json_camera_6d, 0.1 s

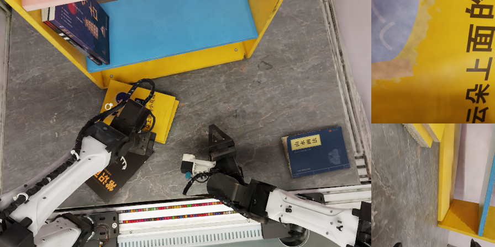R 79 32 677, -27 -80 53, -10 -52 -85, 58. L -150 47 735, 3 4 100, 97 24 -4, 80. Camera 756, 0 -18 -98
{"right": {"position": [0.079, 0.032, 0.677], "rotation": [-0.958, 0.281, -0.061, -0.099, -0.523, -0.847], "gripper": 0.058}, "left": {"position": [-0.150, 0.047, 0.735], "rotation": [0.242, -0.970, 0.026, 0.970, 0.241, -0.042], "gripper": 0.080}}

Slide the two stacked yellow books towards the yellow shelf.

{"right": {"position": [0.079, 0.032, 0.678], "rotation": [-0.958, 0.280, -0.063, -0.098, -0.524, -0.846], "gripper": 0.058}, "left": {"position": [-0.130, 0.026, 0.730], "rotation": [0.112, -0.994, -0.005, 0.994, 0.112, -0.017], "gripper": 0.080}}
